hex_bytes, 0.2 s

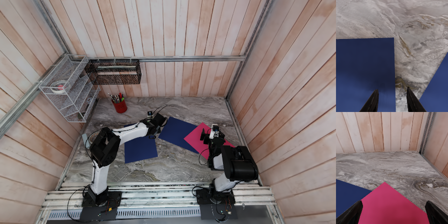R 269 794 496, 11 20 97, 99 -1 -11, 94. L -121 835 544, -14 80 59, 98 2 21, 40. Camera 890, -1 77 64, 100 1 0

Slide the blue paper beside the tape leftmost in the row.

8008008008008008000007F28067FE7F67EB80191E
